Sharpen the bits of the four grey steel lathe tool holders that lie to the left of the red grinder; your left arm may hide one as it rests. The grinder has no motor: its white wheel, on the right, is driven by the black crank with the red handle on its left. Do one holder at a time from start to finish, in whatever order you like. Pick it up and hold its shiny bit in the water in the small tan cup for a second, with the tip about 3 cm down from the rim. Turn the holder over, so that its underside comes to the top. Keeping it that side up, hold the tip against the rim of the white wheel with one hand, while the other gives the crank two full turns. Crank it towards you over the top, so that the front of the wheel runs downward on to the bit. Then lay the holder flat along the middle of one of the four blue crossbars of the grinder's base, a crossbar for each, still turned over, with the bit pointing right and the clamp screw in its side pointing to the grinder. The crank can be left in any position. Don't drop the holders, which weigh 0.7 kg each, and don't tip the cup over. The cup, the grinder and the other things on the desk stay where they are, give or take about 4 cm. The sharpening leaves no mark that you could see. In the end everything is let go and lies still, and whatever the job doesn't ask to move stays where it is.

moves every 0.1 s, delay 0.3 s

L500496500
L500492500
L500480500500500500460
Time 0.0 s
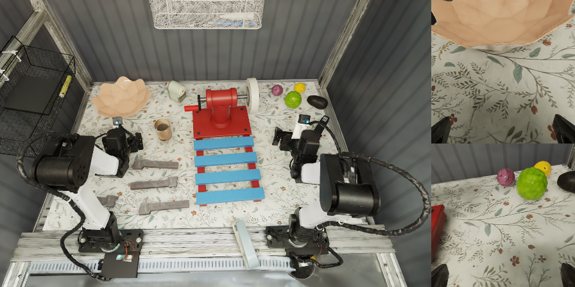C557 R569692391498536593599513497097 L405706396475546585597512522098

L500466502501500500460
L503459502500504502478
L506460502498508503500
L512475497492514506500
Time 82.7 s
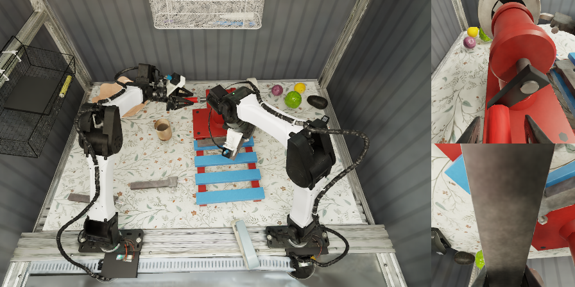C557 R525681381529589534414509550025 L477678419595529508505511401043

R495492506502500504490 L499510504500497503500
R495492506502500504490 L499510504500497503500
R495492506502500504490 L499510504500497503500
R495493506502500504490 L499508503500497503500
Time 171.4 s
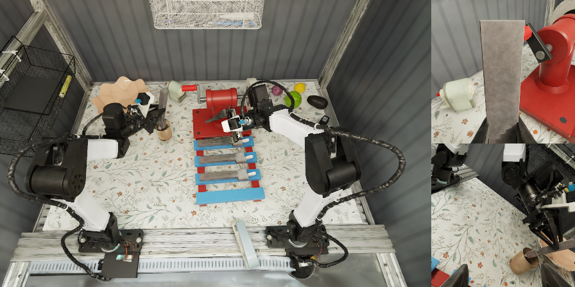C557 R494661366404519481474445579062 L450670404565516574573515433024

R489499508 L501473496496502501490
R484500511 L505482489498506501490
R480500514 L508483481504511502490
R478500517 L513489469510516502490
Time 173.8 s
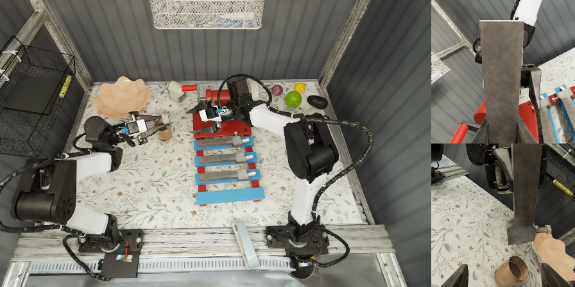C557 R477661377404518481474446580062 L462649369596489525526563427024

R493498506 L502523508487497500490
R493498506 L502523509486497500490
R495499505 L502523510486497500490
R497499503 L501522510487497500490
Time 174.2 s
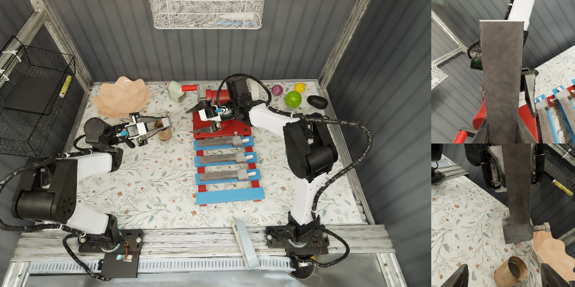C557 R477661377403518481474446580062 L463648367597489522524566428024

L500517509488496500490
L499511508491496500490
L499505505495497500490
L500502502
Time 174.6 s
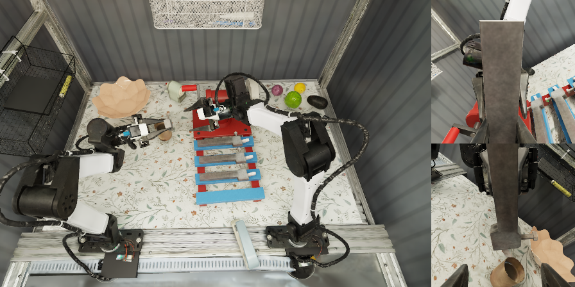C557 R475661378403518481475444579062 L463652368597491522523561424024

hold
L501498497
L501497496
L501497497
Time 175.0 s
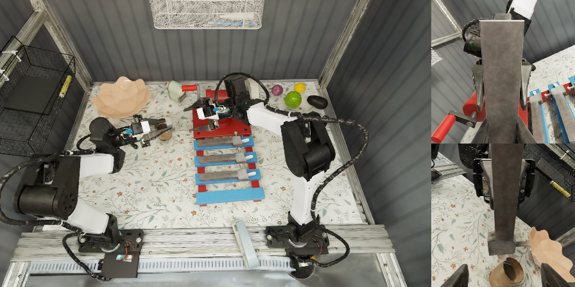C557 R475661378403518481475444579062 L463655370596492527527555421024

L500497497
R497501499 L500497497
R494501498 L500497497
R485501495 L500497497
R479501494 L500497497
R483500496 L500497497
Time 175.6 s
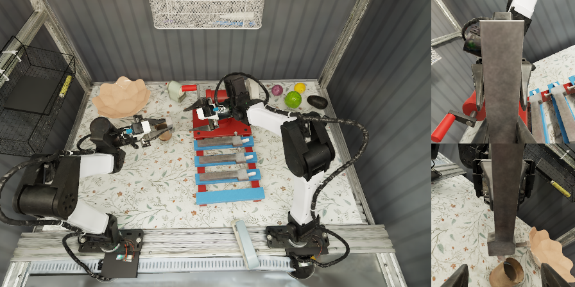C557 R475661378403518481475444579062 L463655370596493527527555421024

R484500498499501500500 L500497498
R486499501 L500498499
R485498500
R486498498
